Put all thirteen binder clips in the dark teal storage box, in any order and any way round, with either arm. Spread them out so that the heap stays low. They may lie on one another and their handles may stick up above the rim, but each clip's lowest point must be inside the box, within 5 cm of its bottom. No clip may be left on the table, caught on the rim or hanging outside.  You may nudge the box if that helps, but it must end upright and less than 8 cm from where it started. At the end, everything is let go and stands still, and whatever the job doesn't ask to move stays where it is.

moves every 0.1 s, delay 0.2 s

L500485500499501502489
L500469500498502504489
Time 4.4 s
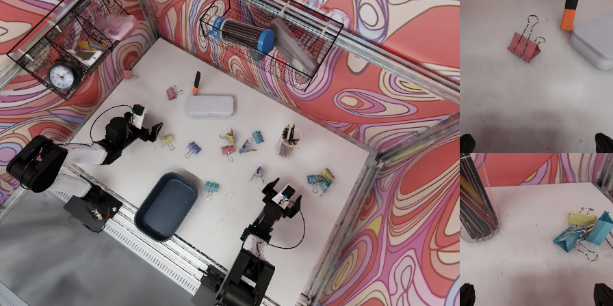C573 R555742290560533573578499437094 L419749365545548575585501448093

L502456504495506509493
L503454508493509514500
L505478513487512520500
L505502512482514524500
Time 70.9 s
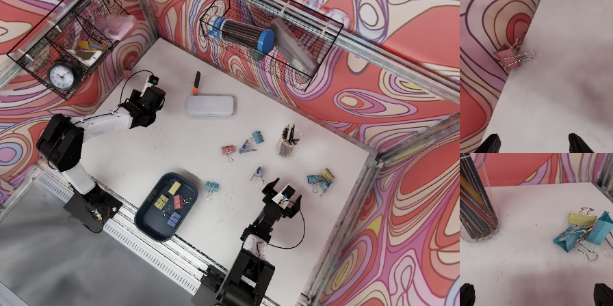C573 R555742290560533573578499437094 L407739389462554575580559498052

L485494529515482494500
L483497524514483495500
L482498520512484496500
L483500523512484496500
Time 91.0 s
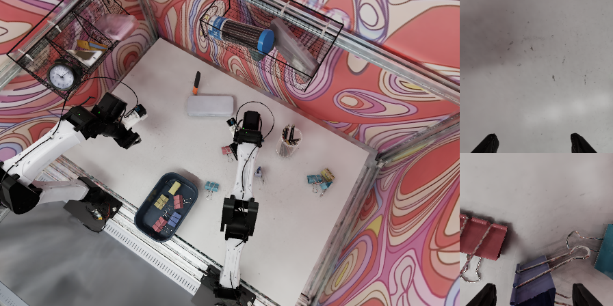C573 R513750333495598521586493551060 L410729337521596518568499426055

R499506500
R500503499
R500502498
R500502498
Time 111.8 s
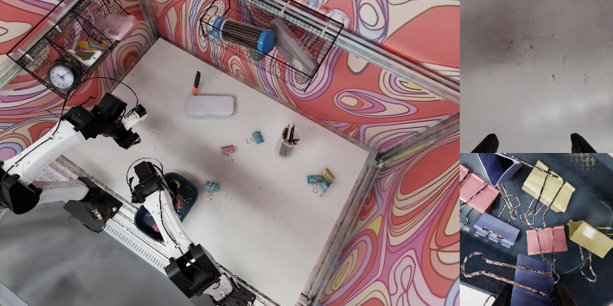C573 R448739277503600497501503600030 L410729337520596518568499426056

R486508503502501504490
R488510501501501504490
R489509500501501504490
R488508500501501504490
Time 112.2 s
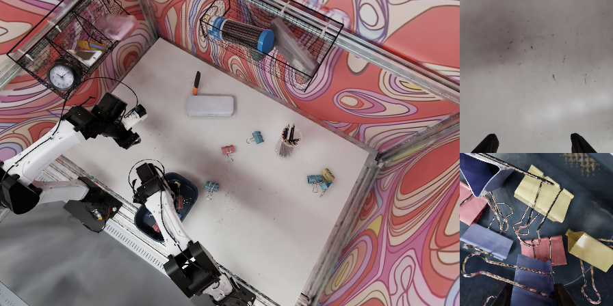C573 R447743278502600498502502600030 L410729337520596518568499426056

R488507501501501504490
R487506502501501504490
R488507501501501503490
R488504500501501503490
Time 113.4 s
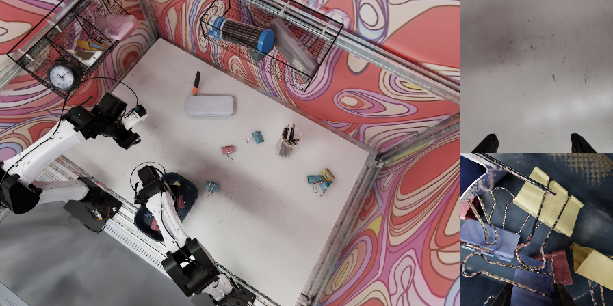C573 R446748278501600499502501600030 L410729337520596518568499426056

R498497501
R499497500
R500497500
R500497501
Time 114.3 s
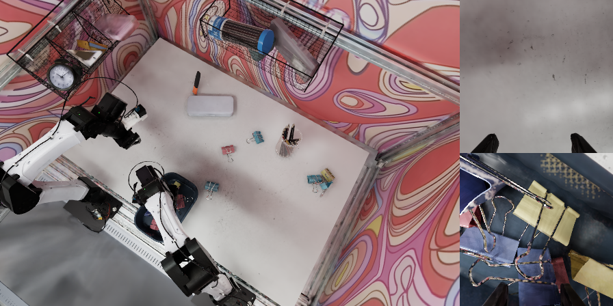C573 R444748278498600499503501600041 L410729337520596518568499426056

hold
R502484501502500499490
R502467501504499498490
R509458507509498497493
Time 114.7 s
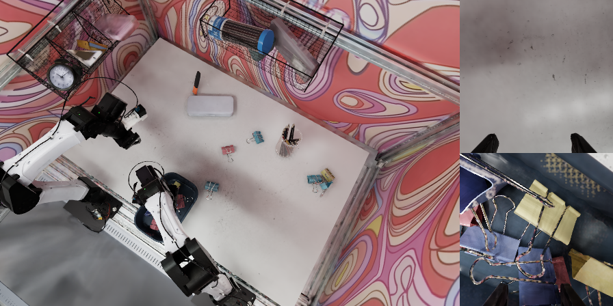C573 R444748278498600499503501600039 L410729337520596518568499426056

R517455512514498495500
R529463517516497494500
R535471524518497493500
R539483529518497492500
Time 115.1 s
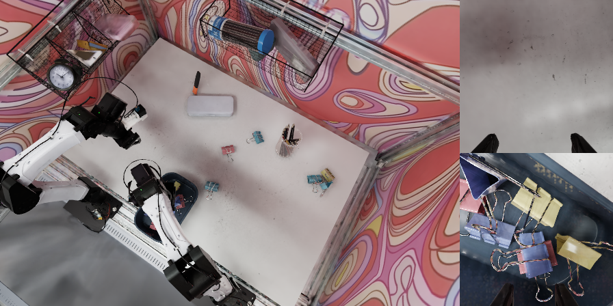C573 R445738279500600506501494600032 L410729337520596518568499426056

R542491532518498492500
R542498533518497492500
R540498535519496492500
R539497537521496493500
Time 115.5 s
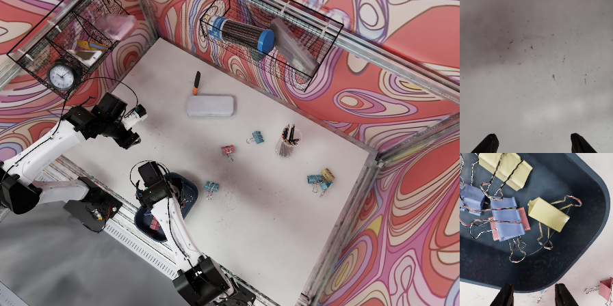C573 R455733285505598519498481598032 L410729337520596518568499426056

R538495538522496493500
R538495538523496493500
R537494538523496493500
R537494538523496493500
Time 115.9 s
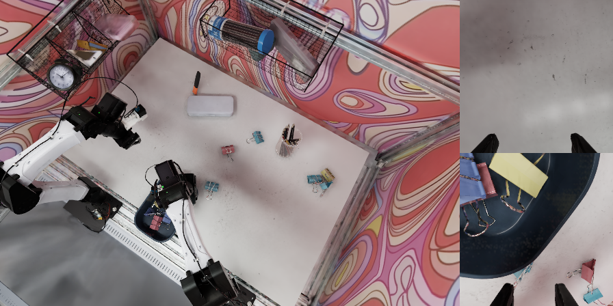C573 R466735293509594532493468595032 L410729337520596518568499426056

R537493539523496493500
R538493539524497493500
R538492539524497493500
R527489531520498495500
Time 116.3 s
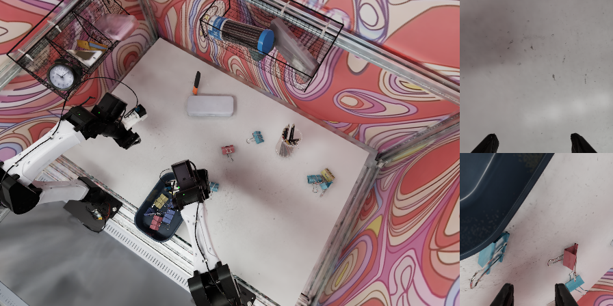C573 R476737301512588546487455588032 L410729337520596518568499426056

R524487530519498495500
R523486528518498496500
R526490525516499496500
R521490519513500497500
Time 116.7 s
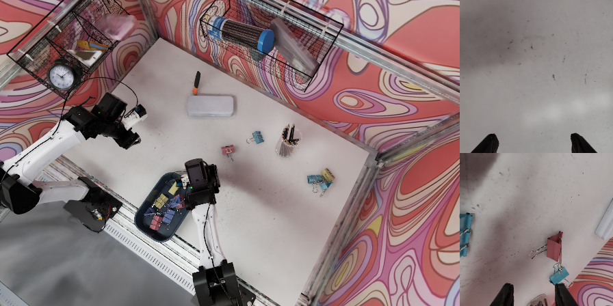C573 R484738308514580558482445581032 L410729337520596518568499426056

R516491517510500498500
R513493515508500499500
R515496513506500499500
R515498512505501499500
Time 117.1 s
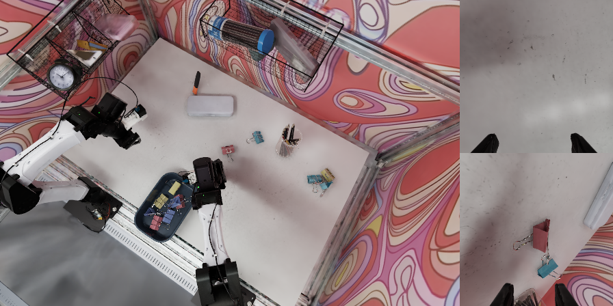C573 R489737312515575564480439576032 L410729337520596518568499426056

R514500512504501499500
R513500512504501500500
R513498513505501500500
R512495513505501500500
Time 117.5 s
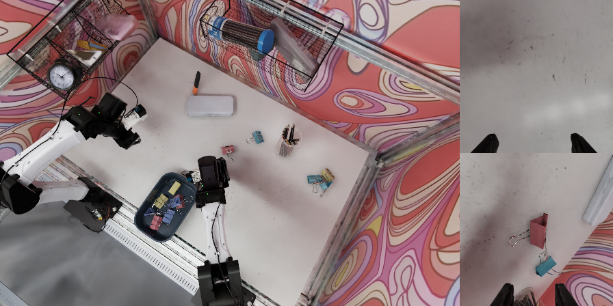C573 R492738314515575565479438576032 L410729337520596518568499426056

R509494512506501500500
R507493511506501499500
R506492511506501499500
R506493510505501499500
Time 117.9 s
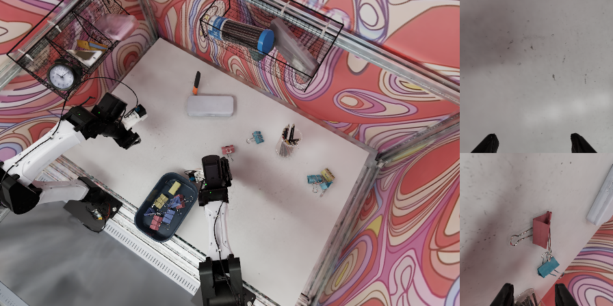C573 R494739315515575564479439576032 L410729337520596518568499426056

R506493509505502500500
R507493509505502500500
R506493508505502500500
R504495507504501500500
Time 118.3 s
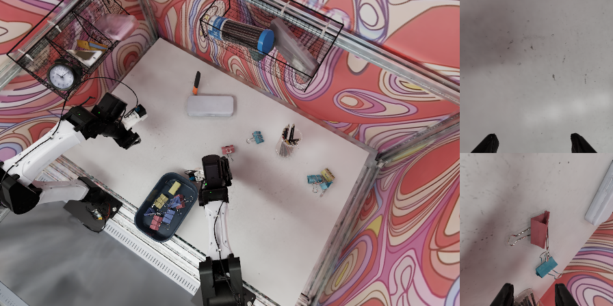C573 R494738315515574565479438575032 L410729337520596518568499426056

R502497504
R501499502
hold
hold
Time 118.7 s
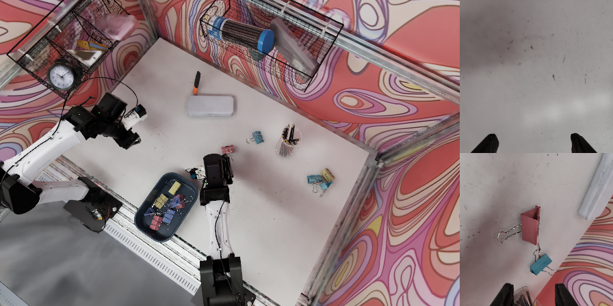C573 R495737317515572568480435573032 L410729337520596518568499426056

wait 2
R504509508
R507516518499501501500
R509524525500502502500
R507525528500501503500
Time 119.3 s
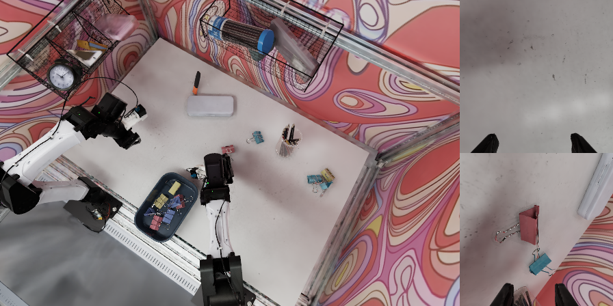C573 R496738319516572568480435573032 L410729337520596518568499426056

R503523528502500503500
R502521530503500503500
R499512521503499503500
R498504512502499502500
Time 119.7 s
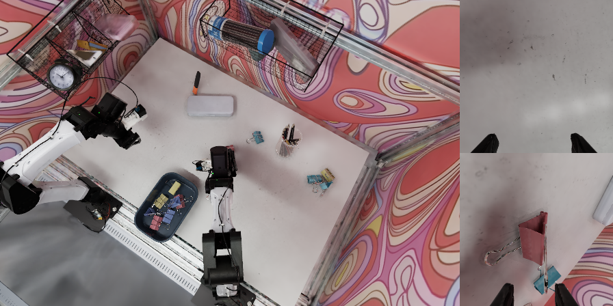C573 R499748327517573566483437575032 L410729337520596518568499426056

R497497504
R497495503
R497497501
R497498501
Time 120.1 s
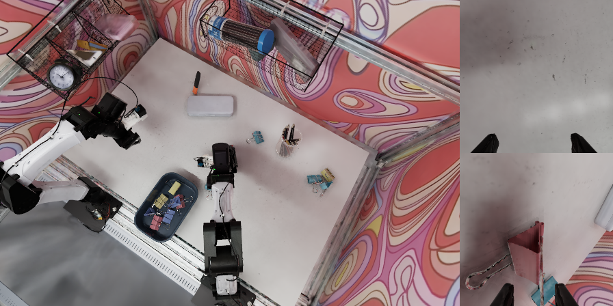C573 R500751330516573567483436575032 L410729337520596518568499426056

R497498501
R498498501
R499498500501500501468
R499498500501500501468
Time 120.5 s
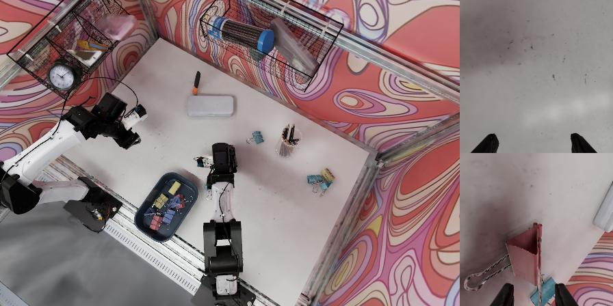C573 R499750331516573567483435574032 L410729337520596518568499426056

R499499500500500501488
R500502497
R500501497
R500501497
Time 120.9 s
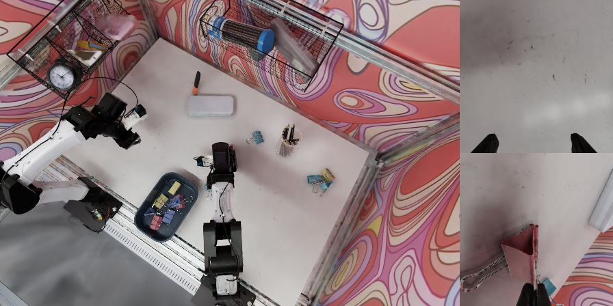C573 R499750331515572568483434573002 L410729337520596518568499426056

R500484498
R500467499
R494455492496499503500
R487447486494498505500
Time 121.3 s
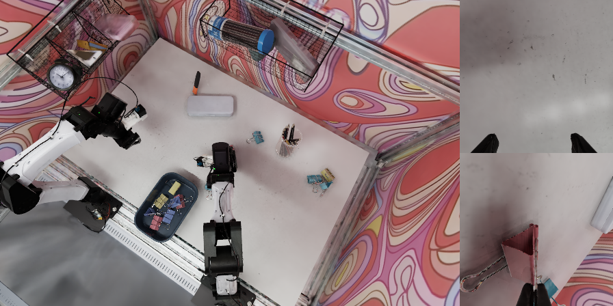C573 R499750331515573566483436575002 L410729337520596518568499426056

R488462485494498505500
R492484486494499503500
R494503487493499502500
R495509490494500501500
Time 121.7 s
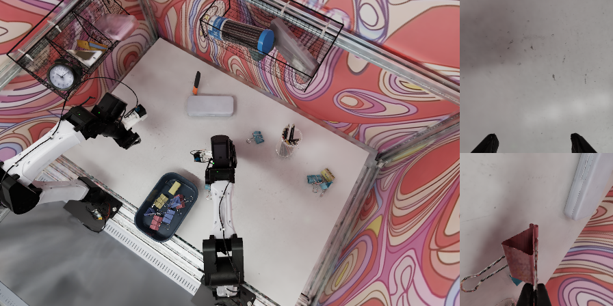C573 R498734330512574566485436575002 L410729337520596518568499426056

R495505495497500501500
R496502498
R496501499
R496500500
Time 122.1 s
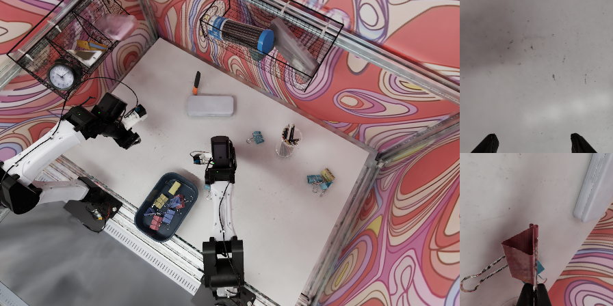C573 R497735328511578562485440578002 L410729337520596518568499426056

R498500500
hold
hold
hold
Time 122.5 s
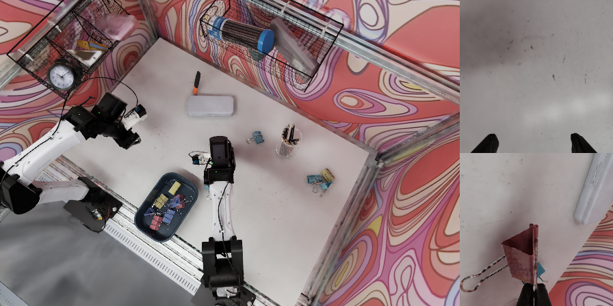C573 R496735327511578562485440578002 L410729337520596518568499426056

R495489496500507503499
R489478491500514507499
R481472484500520509499
R477470478501524510499
R477474472501527510499
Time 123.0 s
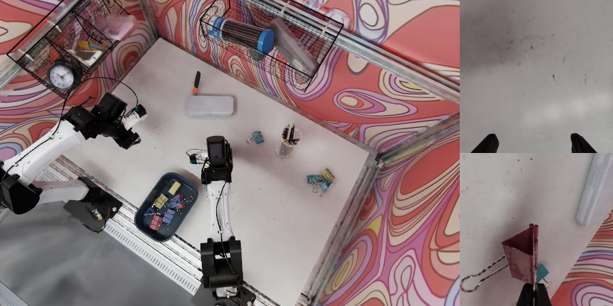C573 R493734326510579560492441580002 L410729337520596518568499426056

R479481469500529510499
R480486469499531510499
R482487468499531510499
R482486468500532510499
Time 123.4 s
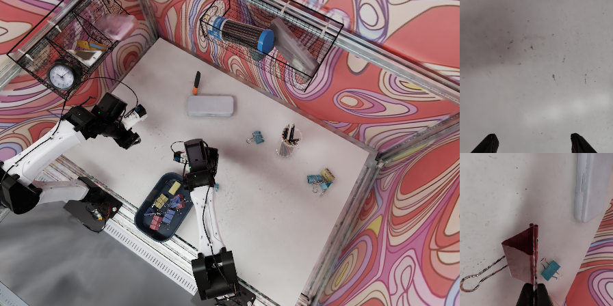C573 R482728319514581557515441579002 L410729337520596518568499426056

R483486466501532510499
R484485465501531510499
R485485464501531510499
R487485464501531509499
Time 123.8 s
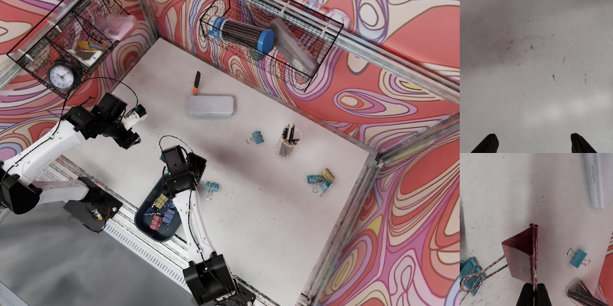C573 R472726310519584551541446573002 L410729337520596518568499426056

R487485463501531509499
R488487462501531509499
R489488461500531509499
R490489460500531509499
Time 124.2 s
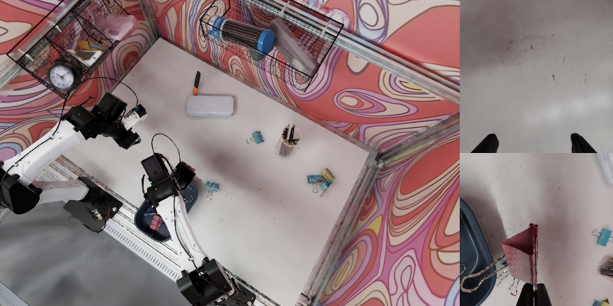C573 R463723300522587545564452560002 L410729337520596518568499426056

R490489460500531508499
R491491459500531508499
R491491458499530508499
R492492457499530509499
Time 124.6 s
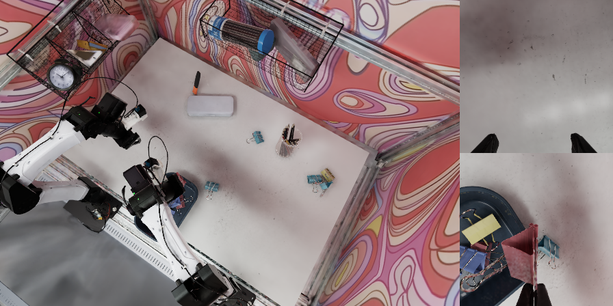C573 R456720289523589539582461541002 L410729337520596518568499426056

R492492456499530510499
R493492456499530510499
R493491455500530510499
R494493456500529510499
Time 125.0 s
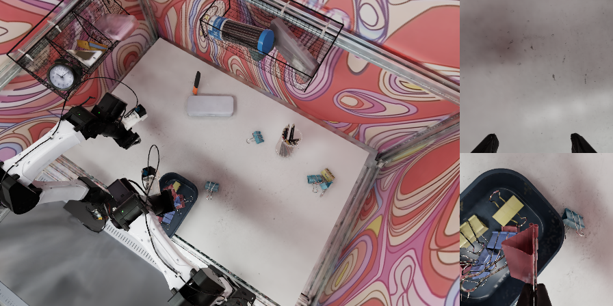C573 R450719277523592532594470518002 L410729337520596518568499426056

R494497456500529510499
R497509460499529509499
R500522464498529508499
R504534476497529508499
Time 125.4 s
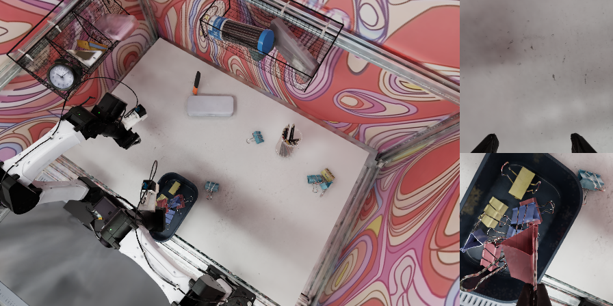C573 R444718264518595527598483493002 L410729337520596518568499426056

R503539488499529509499
R502538496501527510499
R501533500502523510499
R502527503502520509499
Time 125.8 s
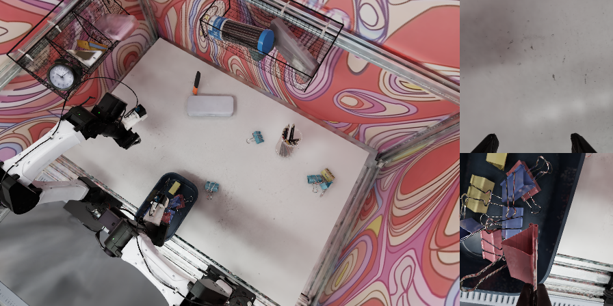C573 R444728255517597519594490468002 L410729337520596518568499426056

R502515505502514506499
R503512505502509503499
R505512503502505501499
R509515501501503499499
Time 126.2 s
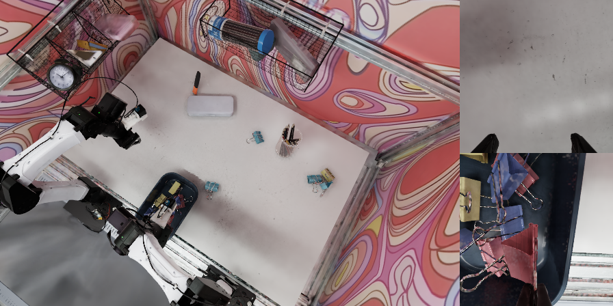C573 R443737255511598517588498452002 L410729337520596518568499426056

R510514500500503498499
R508512501
R509511502
R510512501500502497499
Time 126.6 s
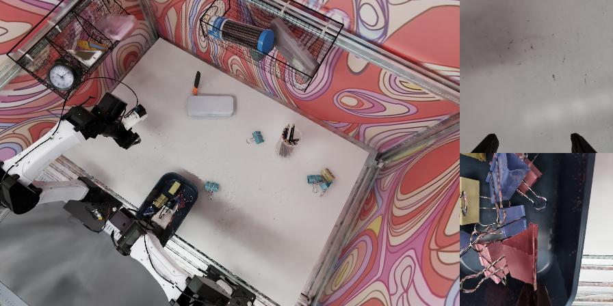C573 R442740255509598517586501450002 L410729337520596518568499426056

R511513500500502497499
R511510500500501496499
R512508500499501496499
R511505500499501496499
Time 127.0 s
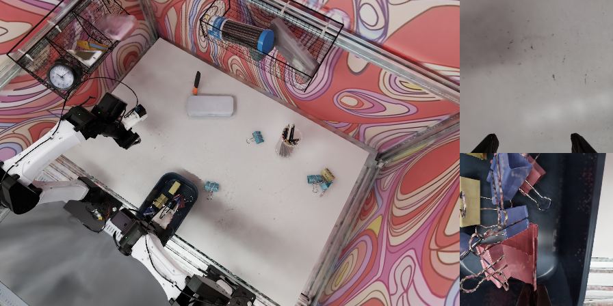C573 R442742255508598518586502449002 L410729337520596518568499426056

R512505500499501496499
R512505500499501496499
R512505500499501495499
R511504500499500496514
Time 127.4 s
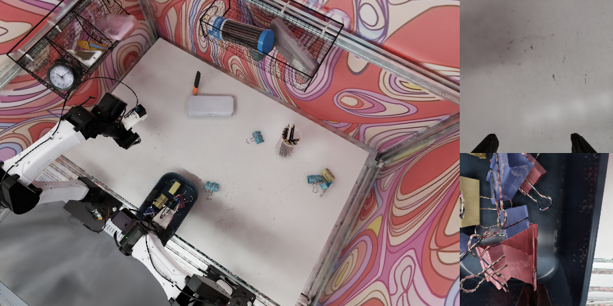C573 R442743255508598518586503449002 L410729337520596518568499426056

R508503499500500496513
R507503499500500496510
R505501499500499497500
R503501500
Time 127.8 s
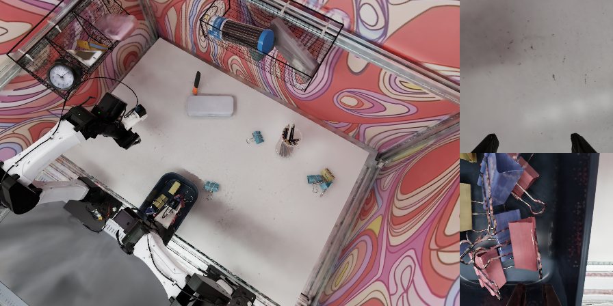C573 R443744255509598517585501448013 L410729337520596518568499426056

R502501500
hold
hold
hold
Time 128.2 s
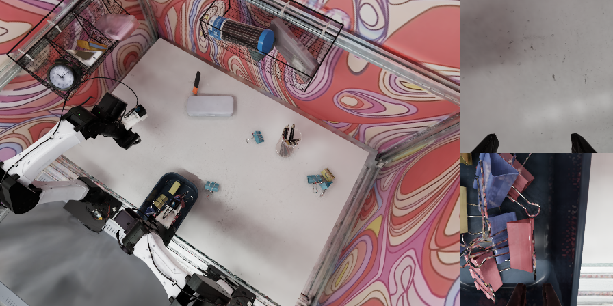C573 R444744255511598517585500448013 L410729337520596518568499426056

hold
R502484502500500500540
R503468504500500500540
R510464514501502500540
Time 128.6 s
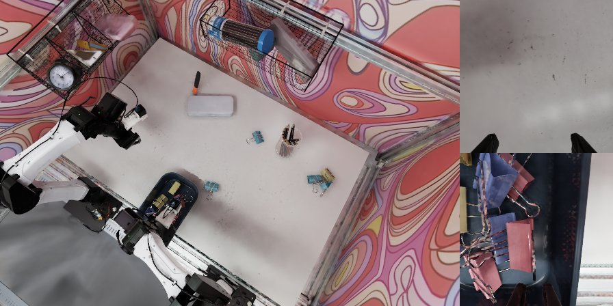C573 R445744255512598517586499448022 L410729337520596518568499426056

R518466523502503500528
R526478528503504499519
R528485530505504498506
R525489533506504499500
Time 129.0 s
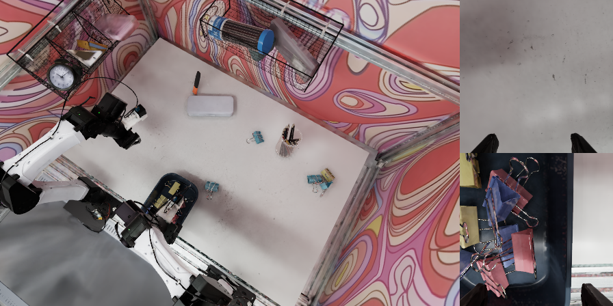C573 R449737260514598516584497446076 L410729337520596518568499426056

R523491535507504499500
R522493538508504500500
R521495540509504500500
R520496542509504499500
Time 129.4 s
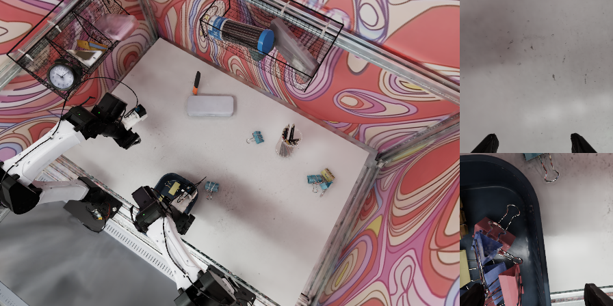C573 R459736268519597517580494440078 L410729337520596518568499426056

R520497543509504499500
R520496544509504499500
R520495545510504499500
R521495545510504499500
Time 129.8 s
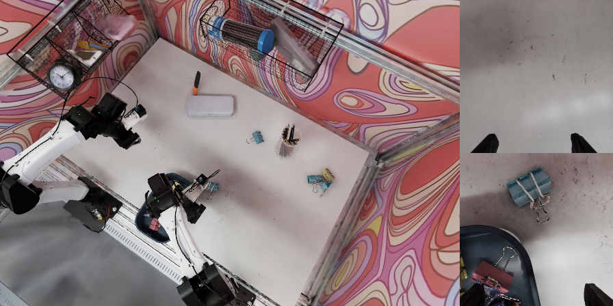C573 R469738278524595519575494435078 L410729337520596518568499426056

R521495545510504499500
R522494546510504499500
R522493546510504498500
R522493546510504498500
